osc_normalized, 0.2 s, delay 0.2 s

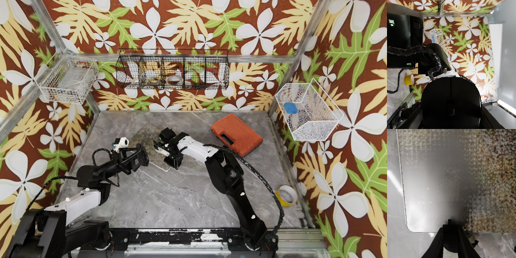R 351 46 29, 13 21 -97, 87 -49 2, 17. L 250 138 276, 38 -90 23, -11 20 97, 57. Camera -118 -57 882, 63 -1 -78, 0 -100 1

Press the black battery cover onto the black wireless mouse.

[-0.004, -0.003, -0.001, 0.006, -0.003, -0.003, 0.74, 0.000, 0.000, 0.000, 0.000, 0.000, 0.000, 0.36]
